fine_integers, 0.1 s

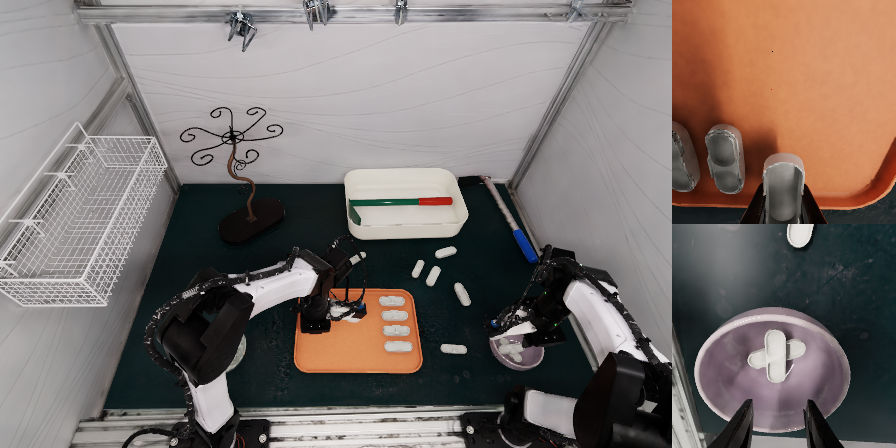R 173 -364 91, 1 -1 -100, 100 9 1, 37. L 229 107 46, -1 0 -100, -100 -2 1, 23. Camera -142 77 865, 65 -3 -76, -3 -100 1
17273,-36397,9053,21082,23084,-25,3706,22904,10707,4589,22309,-21958,-141,2318

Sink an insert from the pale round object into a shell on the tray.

16985,-36206,7878,20955,23410,-82,3858,23245,10598,3866,22014,-22492,-37,1726
